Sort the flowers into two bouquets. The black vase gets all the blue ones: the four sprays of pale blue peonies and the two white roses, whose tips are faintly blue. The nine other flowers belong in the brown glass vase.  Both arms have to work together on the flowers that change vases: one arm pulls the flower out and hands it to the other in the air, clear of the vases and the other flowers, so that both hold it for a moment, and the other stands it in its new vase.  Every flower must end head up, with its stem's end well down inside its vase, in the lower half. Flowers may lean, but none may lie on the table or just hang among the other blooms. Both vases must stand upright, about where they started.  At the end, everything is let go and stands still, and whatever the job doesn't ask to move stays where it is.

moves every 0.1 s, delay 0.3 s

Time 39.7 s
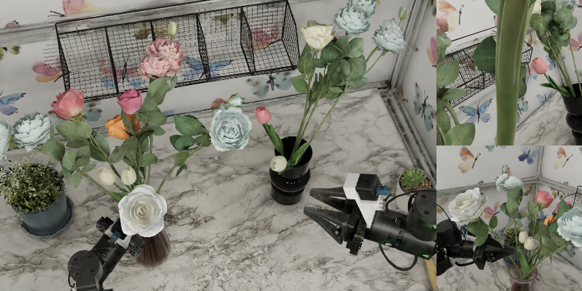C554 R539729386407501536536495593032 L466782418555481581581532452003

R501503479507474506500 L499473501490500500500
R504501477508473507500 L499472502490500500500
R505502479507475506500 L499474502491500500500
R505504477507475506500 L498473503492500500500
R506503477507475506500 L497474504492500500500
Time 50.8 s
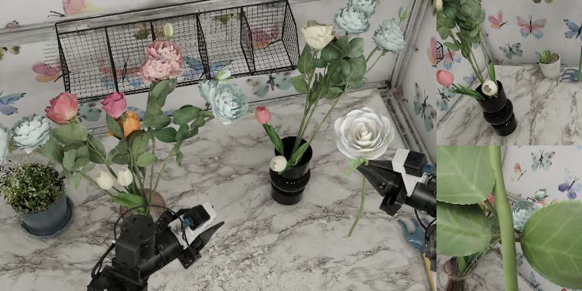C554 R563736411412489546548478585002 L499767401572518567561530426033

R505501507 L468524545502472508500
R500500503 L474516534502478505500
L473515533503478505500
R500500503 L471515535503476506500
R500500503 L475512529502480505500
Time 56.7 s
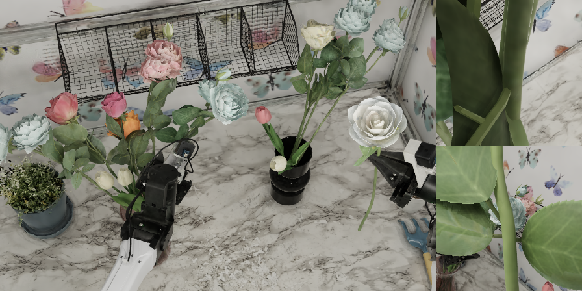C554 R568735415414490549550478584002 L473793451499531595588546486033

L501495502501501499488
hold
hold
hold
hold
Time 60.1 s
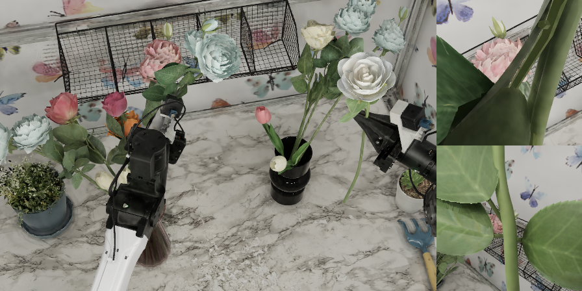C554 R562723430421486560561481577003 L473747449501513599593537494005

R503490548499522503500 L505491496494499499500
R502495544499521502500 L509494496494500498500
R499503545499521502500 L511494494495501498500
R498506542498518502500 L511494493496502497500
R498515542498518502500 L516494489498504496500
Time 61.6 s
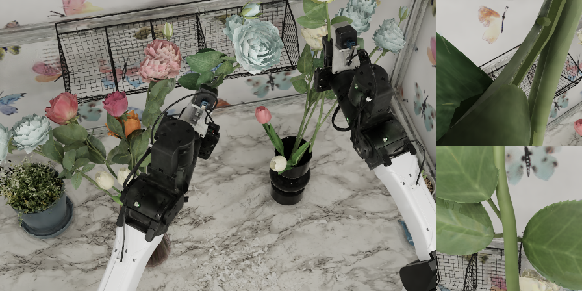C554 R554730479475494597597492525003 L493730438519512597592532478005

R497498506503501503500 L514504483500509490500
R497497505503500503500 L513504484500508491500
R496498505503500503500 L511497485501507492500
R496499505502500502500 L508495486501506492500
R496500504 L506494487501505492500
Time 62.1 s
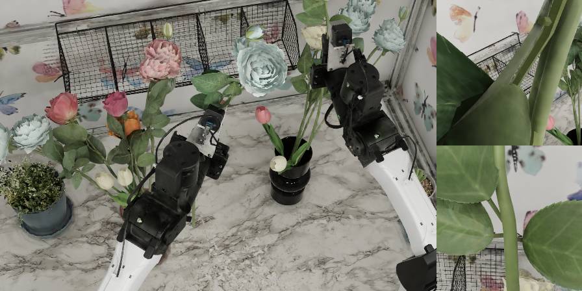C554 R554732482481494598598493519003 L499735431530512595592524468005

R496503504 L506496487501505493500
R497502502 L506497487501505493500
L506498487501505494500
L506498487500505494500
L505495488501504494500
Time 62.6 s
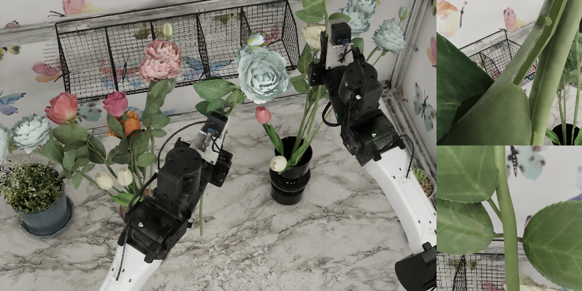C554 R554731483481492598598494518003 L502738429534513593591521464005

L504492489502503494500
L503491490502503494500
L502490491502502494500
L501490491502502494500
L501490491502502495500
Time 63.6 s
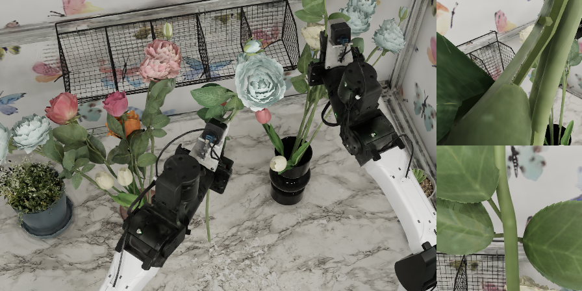C554 R553731483481492598598495518003 L503737426538512592590517461005

L501503502
L501503502
L501503502
L501503502
L501503502
L501503502
L500502502
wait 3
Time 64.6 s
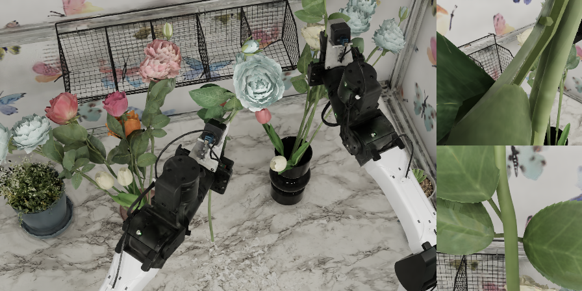C554 R553731483481492598598494519003 L504737425539511592590516460005

L499498499
L499498499
L499498499
hold
hold
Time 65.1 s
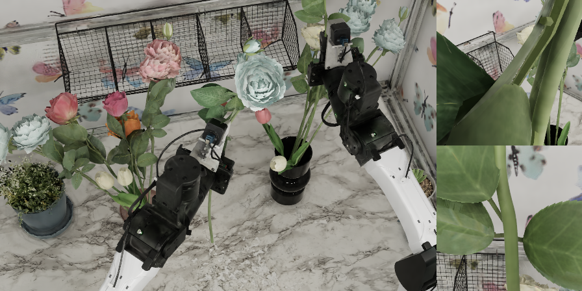C554 R553731483481492598598494519003 L504738426538512592590516460005

R499506499501499501500
R499511498
R499517495
R501509489505499504500
R504504484508499507500
R507502484510499509500
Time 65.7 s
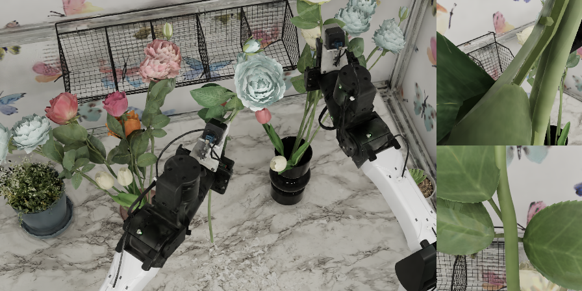C554 R552740485481498598598493519003 L504738426538512592590516460005

R511504487511499510500
R513506491510499511500
R516508493510499512500
R519510496509499513500
R520508496509499514500
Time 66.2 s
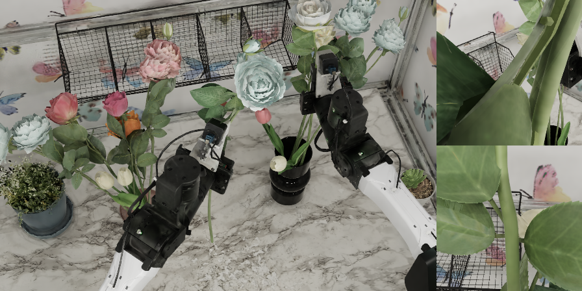C554 R552756483480499598598494520003 L504738426538512592590516460005

R519505495510498515500
R517504495510498516500
R515506495510497516500
R512503495510497515500
R510501495510497514500
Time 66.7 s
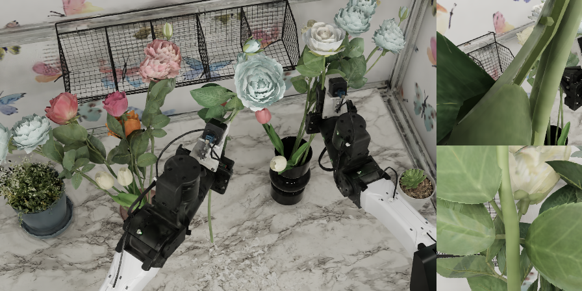C554 R557774483481499598598504519003 L504738426538512592590516460005

R508495496510498512500
R506494498509498510500
R504489499508499508500
R502489500507499506500
R501489500505498504540
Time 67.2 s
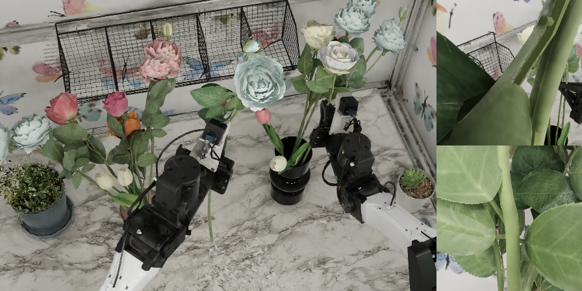C554 R561784482480494598597515520003 L504738426538512592590516460005

R501489500505498504540
R501490500504499503538
R502492500503499502516
R502495501502500501508
R502497501
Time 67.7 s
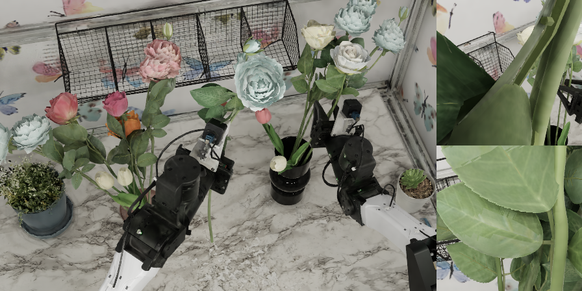C554 R561783482480489597596518522045 L504738426538512592590516460005

hold
hold
R504501497 L500500506502503500500
R508503494 L501499511504505500500
R512504485 L502499520507510500500
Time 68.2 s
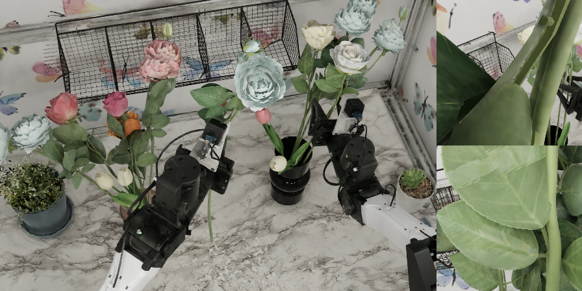C554 R561781482480487597596519522057 L504738426538512592590516460005

R514502477 L504501529509513500500
R512494467502499501500 L507503534510516500500
R510490462503498501500 L512503535510518500500
R500489459503494500500 L515504531509517500500
R490490460502491499500 L514503525508516500500
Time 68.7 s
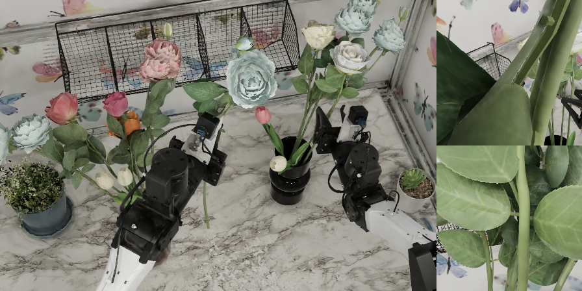C554 R565786479480489597596519522057 L501736431544506590588518456005

R477489464500487497495 L511503515506512500500
R467489467499484495495 L508502508504508500500
R468493474498486495495 L505503505503505500500
R467492476498486494495 L504505505
R465486476499485494495 L502508507
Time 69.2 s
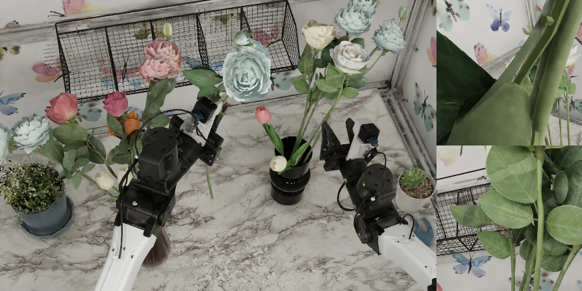C554 R565780466474483595594519529056 L504736440557499582581521445005

R465479475501484494495 L501509508
R465474473503483494495 L500509507
R464475472503483494495 L500507506
R464478472503483494495 L501505504
R464478472503483494495 L500503502
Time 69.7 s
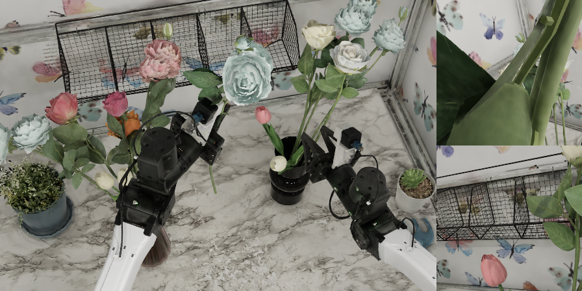C554 R550776456453486587586516549046 L505735440560495580578523442005

R465478471504483494495
R465479472504483494495
R464480473503483494495
R462482474503482494495
R463485475503483494500
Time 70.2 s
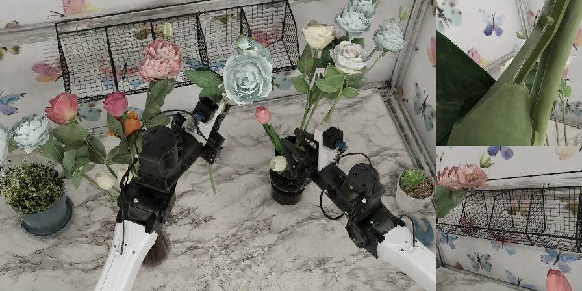C554 R537767447435485574574510567038 L505737441560496580578523442005

R475491481502488495500
R480492483502490495500
R482491484502491496500
R480489484503491496500
R482490484502491496500
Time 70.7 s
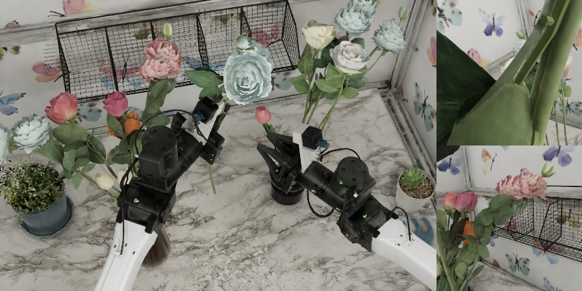C554 R524761439421485559559506581033 L505737441560496580578523442005

R486493487502493497500
R489494489502494497500
R490494490502495497500
R490493490502496497500
R491492490502496498500
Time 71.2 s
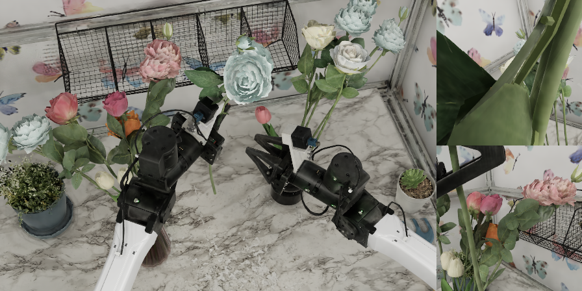C554 R518758435415486551551503586033 L505737441560496580578523442005

R491493490502496498500
R492494491502496498500
R494495493501497498500
R496496494501498498500
R497496495
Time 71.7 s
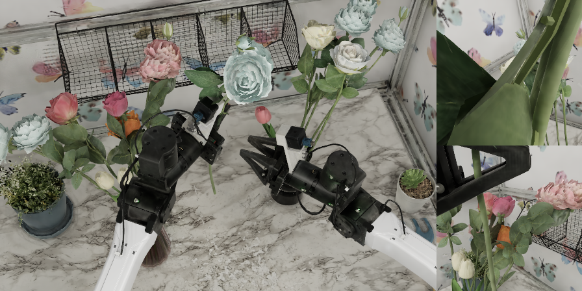C554 R515757434412486546546502589033 L505737441560497580578523442005

R498496495
R498497495
R498496495
R499497496
R500498498
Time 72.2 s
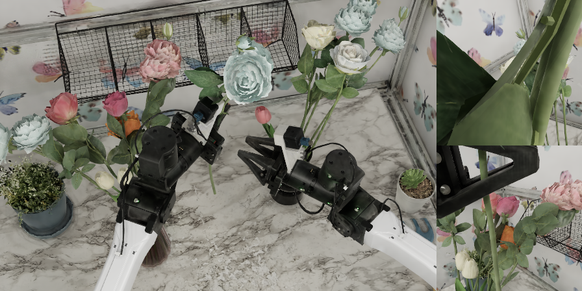C554 R514756433412487545545502589033 L505737441560497580578523442005

hold
hold
R501498499
R501497499
R501497499
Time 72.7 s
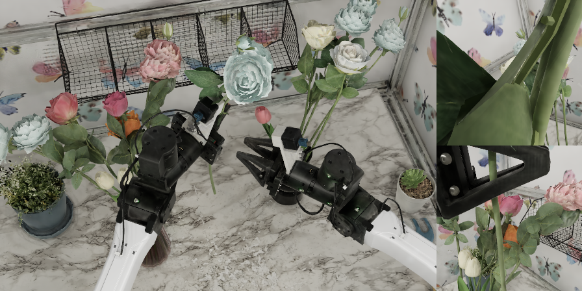C554 R513756432411488544544500590033 L505737441560497580578523442005

R495496500 L500499500500499500490
R490495501501500499500
R481493504
R474497509501502497500
R469501513500502496500
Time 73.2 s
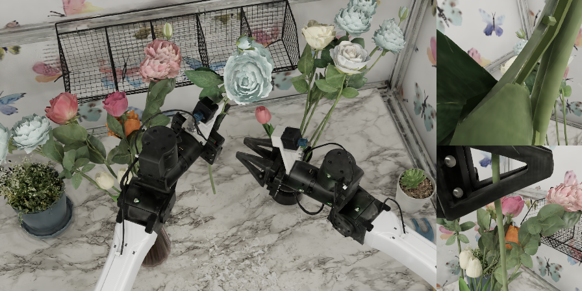C554 R513755431411487543543500590033 L505737441560497580578523442004

R467503516499503495500
R471503517499503496500
R476503516499503497500
R482505514499503497500
R486506513499503498500
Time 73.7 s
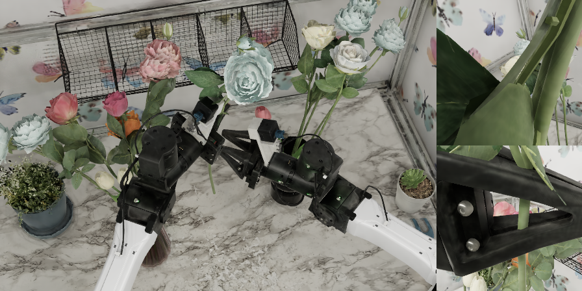C554 R501750433410488541542497591033 L505737441560497580578523442003

R491509509499503498500
R495511507499502498500
R497510506
R497510506
R497510505
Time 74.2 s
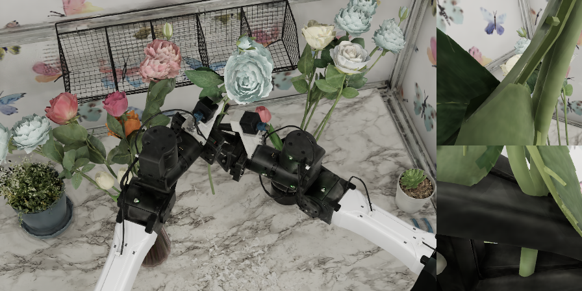C554 R495750436410489542543496590033 L505737442560497580578523442003

R497510506
R497510506498502499467
R497510506498502499467
R498509505499502499486
R496508502
R497508501
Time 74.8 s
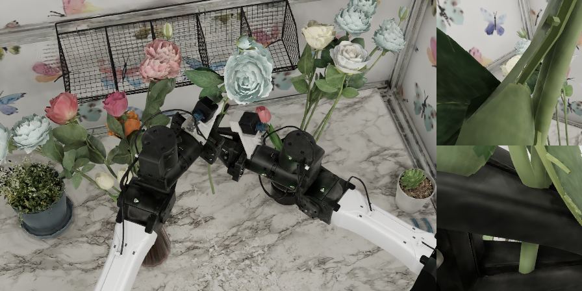C554 R495750437410489543544496590009 L505737441560497580579523442003

R497508501
R497508501
R498508501
R498507501 L501499500500501499519
R498507501 L501498500500501499519
